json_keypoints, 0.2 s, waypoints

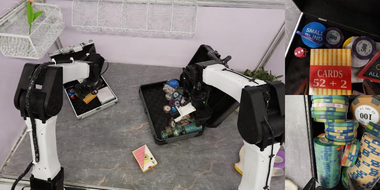R 322 -178 81, -17 -7 -98, 91 37 -18, 45. L 461 335 56, 32 43 -85, 82 -57 2, 78. Camera -119 0 721, 66 7 -75, 10 -99 0
{"right": {"points": [342.0, -169.2, 199.4, 292.6, -190.0, 87.2, 351.7, -166.1, 75.5]}, "left": {"points": [422.7, 284.1, 157.1, 501.4, 307.1, 56.8, 421.2, 363.2, 54.5]}}

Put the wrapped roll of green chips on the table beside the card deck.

{"right": {"points": [340.6, -169.7, 179.0, 286.1, -191.7, 69.6, 343.8, -168.8, 54.8]}, "left": {"points": [420.6, 289.0, 143.0, 496.7, 311.8, 40.4, 416.3, 369.1, 40.9]}}
